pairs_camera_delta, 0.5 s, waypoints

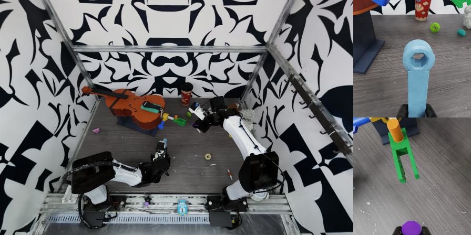R 102 38 846, -56 21 80, 60 -57 56, 15. L -67 178 874, 20 -55 81, 98 13 -15, 13. Camera 897, 1 -61 -79

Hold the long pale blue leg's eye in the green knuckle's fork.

R: position x=+1 y=+1 z=+1 rotation rx=-0.2 ry=+0.0 rz=+0.0 grip=-15 | L: position x=+60 y=-3 z=+14 rotation rx=+10.1 ry=+5.0 rz=+2.9 grip=-13
